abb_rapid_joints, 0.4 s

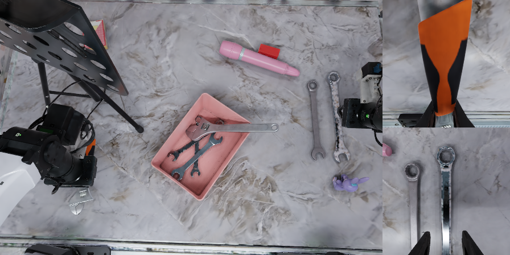R joints -15 100 66 -33 -6 -13, 387 -391 68, 41 0 -91, 0 -100 -1, 38. L joints -10 84 54 -68 2 -11, 198 266 66, -12 0 -99, 0 -100 0, 22. Camera 149 0 755, 26 2 -97, 3 -100 -1
T_ROB_R: MoveAbsJ [-15.1,100.2,66.2,-33.2,-6.4,-13.4], vmax, fine, tool0;
T_ROB_R: g_MoveTo 38.1;
T_ROB_L: MoveAbsJ [-10.2,83.6,53.7,-67.6,1.6,-11.3], vmax, fine, tool0;
T_ROB_L: g_MoveTo 22.4;

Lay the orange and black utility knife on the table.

T_ROB_R: g_MoveTo 38.3;
T_ROB_L: MoveAbsJ [-7.9,87.9,47.7,-56.2,0.9,-8.8], vmax, fine, tool0;
T_ROB_L: g_MoveTo 0.0;
